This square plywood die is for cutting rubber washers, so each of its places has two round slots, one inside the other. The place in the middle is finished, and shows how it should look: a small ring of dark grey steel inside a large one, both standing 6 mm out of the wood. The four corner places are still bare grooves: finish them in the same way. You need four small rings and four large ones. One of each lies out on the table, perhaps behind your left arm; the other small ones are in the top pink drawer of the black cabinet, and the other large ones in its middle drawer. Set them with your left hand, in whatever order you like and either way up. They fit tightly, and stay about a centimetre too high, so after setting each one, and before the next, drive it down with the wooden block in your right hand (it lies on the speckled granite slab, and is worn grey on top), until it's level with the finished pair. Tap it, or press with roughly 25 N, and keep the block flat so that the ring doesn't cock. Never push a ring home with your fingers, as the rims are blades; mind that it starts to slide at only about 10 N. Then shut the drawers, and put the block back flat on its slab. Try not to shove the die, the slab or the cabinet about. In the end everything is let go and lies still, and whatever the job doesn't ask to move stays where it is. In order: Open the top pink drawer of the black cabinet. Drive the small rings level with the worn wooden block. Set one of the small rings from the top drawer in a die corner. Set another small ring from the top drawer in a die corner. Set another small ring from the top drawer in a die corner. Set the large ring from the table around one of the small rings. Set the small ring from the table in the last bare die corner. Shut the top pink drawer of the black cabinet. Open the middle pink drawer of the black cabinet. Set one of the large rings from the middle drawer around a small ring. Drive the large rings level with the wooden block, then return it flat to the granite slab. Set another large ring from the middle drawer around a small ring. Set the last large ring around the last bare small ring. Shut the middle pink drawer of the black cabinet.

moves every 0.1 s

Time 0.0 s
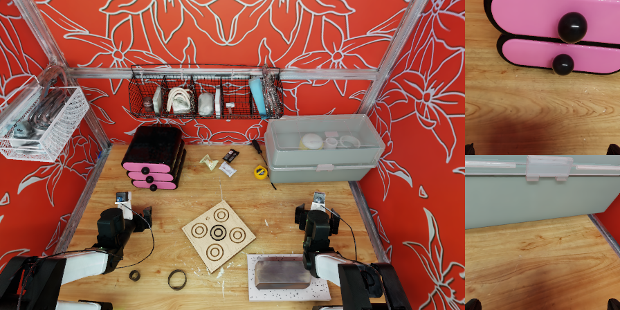C549 R576695358537539585593482468093 L410701361497548588600496505092

R487493502500497501460 L503489509496502500460
R474487505500494501460 L505478519491503501460
R473483506501493501460 L506472522492503501473
R471477508502494502460 L507467524490504502493
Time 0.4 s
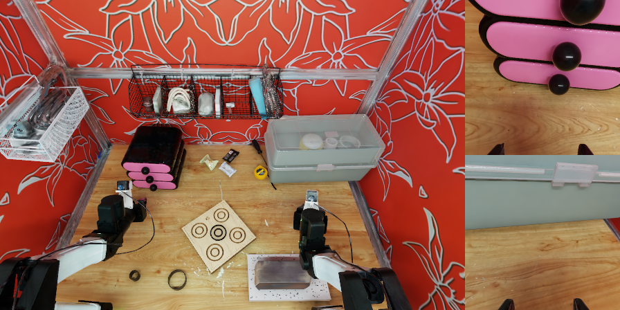C549 R568693359530540587595482475035 L411694367498552585600497504049

R471477507501494502460 L508476518485505502500
R464477507500493502475 L509476519482507502500
R473481506500495502492 L508484514484506502500
R474482506500496502500 L507496508483506502500
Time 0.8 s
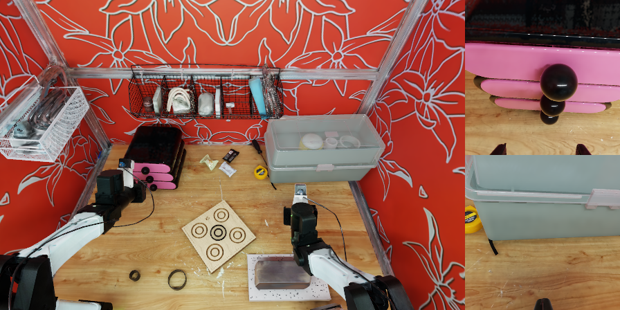C549 R557687361521540589598484485000 L413682376501560580600498500047

R473481505500496502500 L506504504482505502500
R465477507501494502500 L506499509483505502500
R473478506501496502500 L505495508488504502500
R474479506501497502500 L504496507493503501500
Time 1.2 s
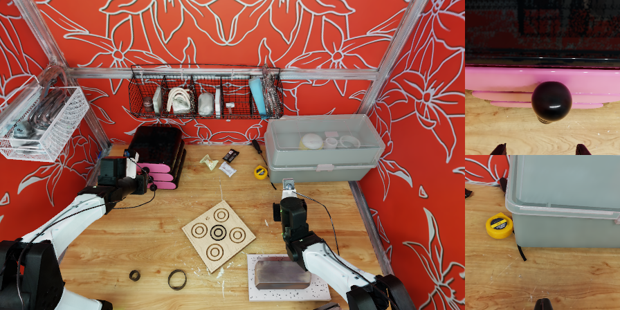C549 R546682363512540591599485493000 L414681380502570572600500497047

R471481506501497502500 L503500506495502501500
R464479507501495502500 L504500510496502501500
R473484507501497502500 L503497511
R473487507500495502500 L504495514
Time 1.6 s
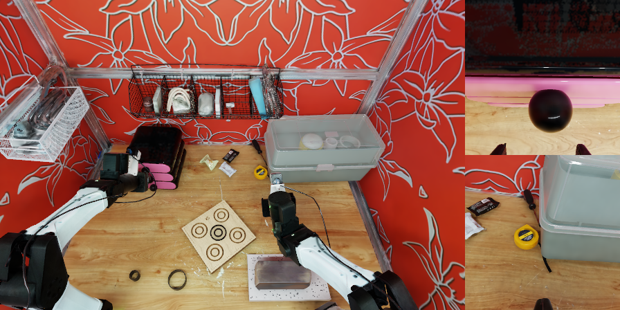C549 R535677365504539592599487501000 L414682382502573568600500496047

R470489507499493502500 L503495515
R461486509499490503500 L504496518
R467487507500491503500 L503496514
R466488507500491503500 L503497514
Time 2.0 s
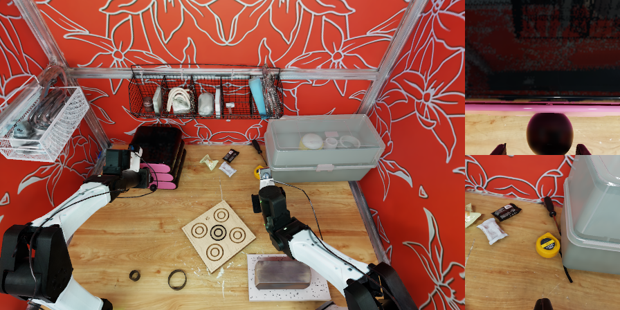C549 R526673367496540592599488510000 L415683386502573568600500496047

R462490507500490503500 L503497515
R454488508500488503500 L503498518
R463488507500490503500 L503497515
R464488507500490503500 L503496511
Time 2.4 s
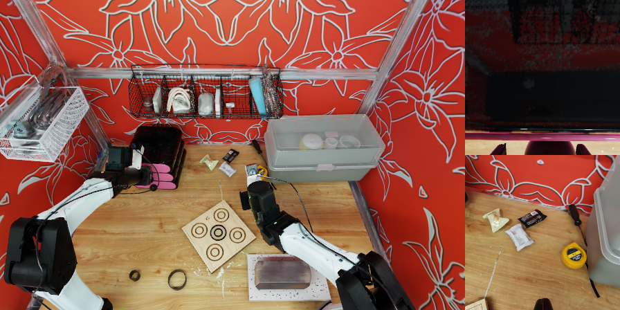C549 R514671370485540590597490520000 L415684389502574567600500496047

R462488507500490503500 L503494507
R454487508500488503500 L502494506
R462490505500490502500 L502494506
R463489506500490502500 L503494506
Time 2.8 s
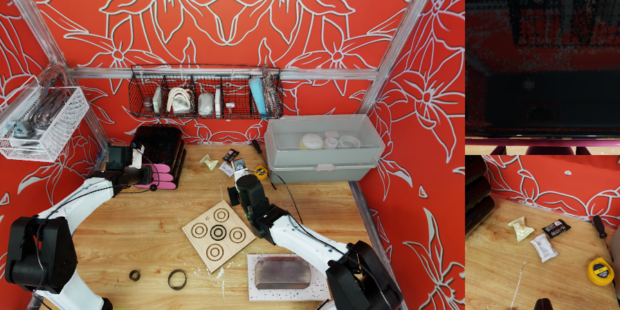C549 R502668372475540588595493530000 L415683390503573568600500496047

R461490506500490502500 L502495505
R454488508500488502500 L502498502
R462490505500490501500
R463490505500490501500
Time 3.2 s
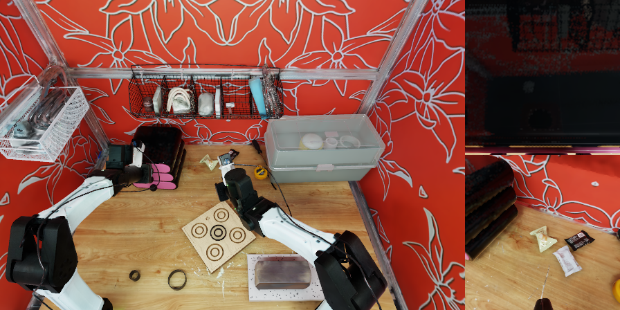C549 R491666374466539586592495539000 L416682391503573568600501495047

R461490505500489501500
R454488507500488502500
R462492504500489501500
R462492503500489501500
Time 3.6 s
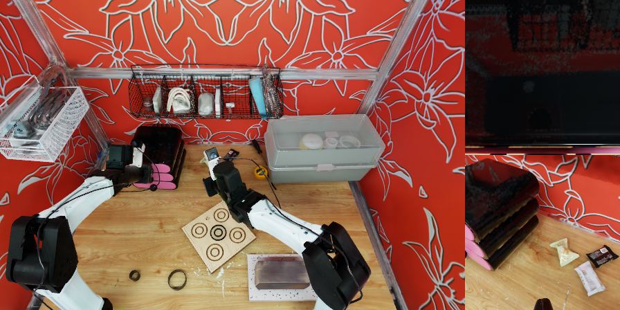C549 R479663377458539582588496547000 L416683391503573568600501495047

R460492504500489501500
R453489506500487501500
R462492503500489501500
R462494504499487501500
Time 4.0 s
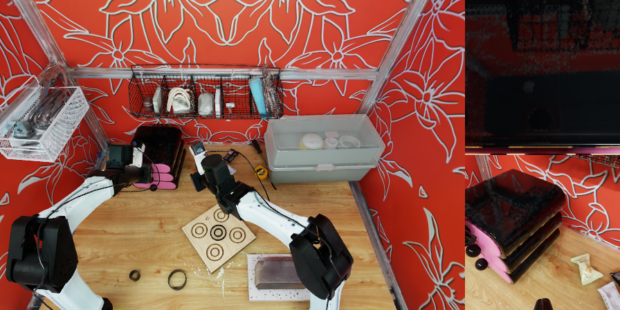C549 R468660379449537577583498556000 L416683391503573568600501495047

R460496506499485501500
R455494509500484502500
R454499512500487501500
R455502514500491500500
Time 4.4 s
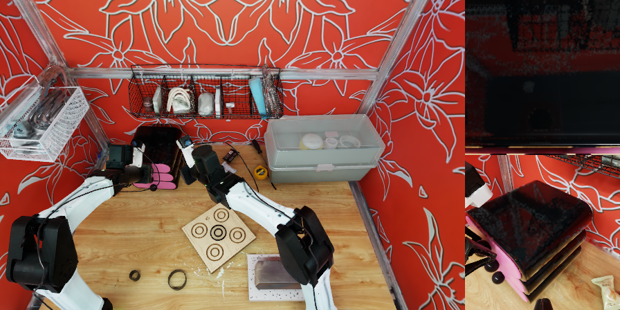C549 R456658384439536571576500565000 L416683391503573568600501495047

R455503516500495500500
R466504511500497500500
R471508514
R472509521500499500500
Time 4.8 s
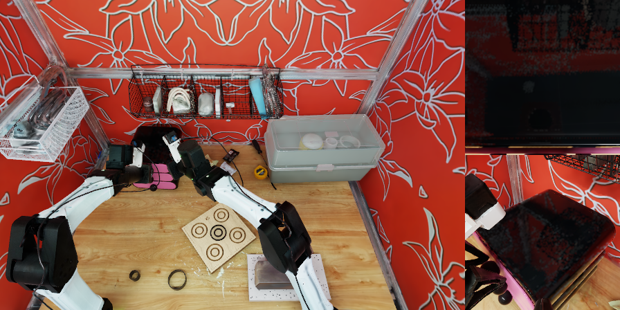C549 R444658390437534569574500568000 L416683391503573568600501495047

R468509529
R476512521
R481519517
R484520514498499498500
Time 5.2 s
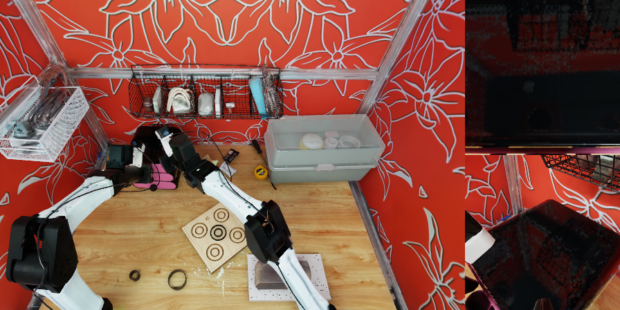C549 R436660398436533570574500568000 L416683391503573568600501495047

R483516515
R488522509
R494525504497500497500
R497525501497500497500
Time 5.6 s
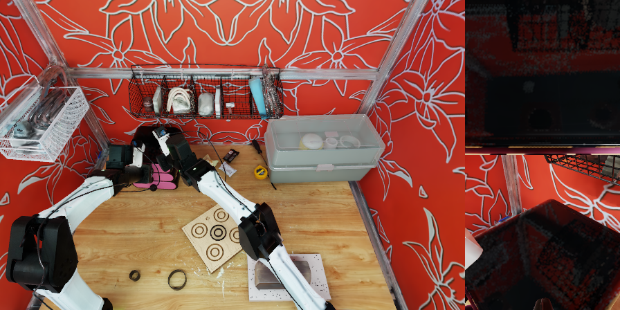C549 R433664401436533570574500568000 L416683391503573568600501495047

R497520501
R497518501
R497520501498499498500
R497519500
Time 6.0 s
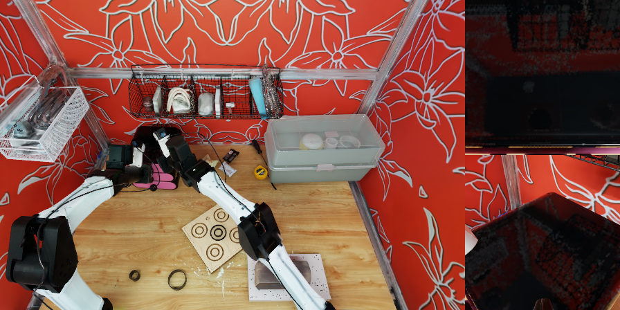C549 R433666401437535569574500568000 L416683391503573568600501495047

R497519500498499498500
R498521500498500498500
R498517500
R498516500
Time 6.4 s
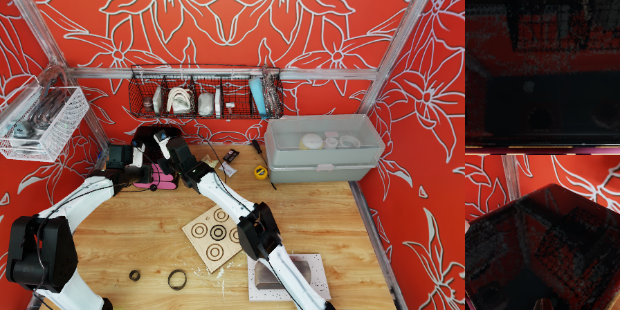C549 R433670401437537568574500568000 L416683391503573568600501495047

R497510500
R497508500
R497507500
R497508500
R497507500
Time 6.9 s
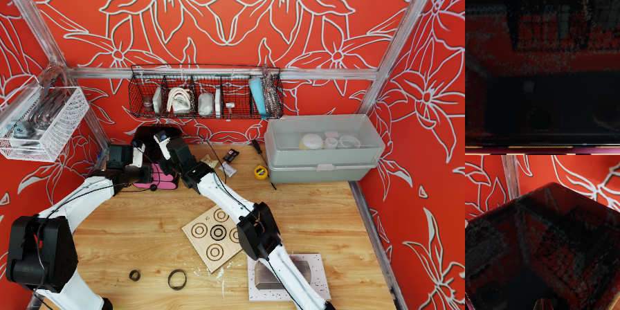C549 R433670401437536569574500568000 L416683391503573568600501495047

R498507500
R498507499
R499507499
R500507499
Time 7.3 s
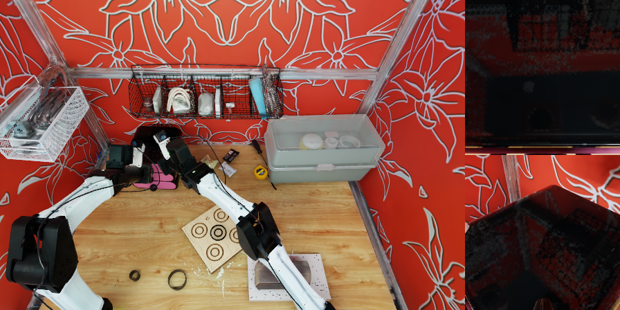C549 R433670401437535569574500568000 L416683391503573568600501495047

R500507499
R500507499
R500507499
R500507499
R500507499
R500507499
R500506499
R500506499
R506518504497502496500 L500500501501500500472
R512530509495504493500 L500500501501500500472
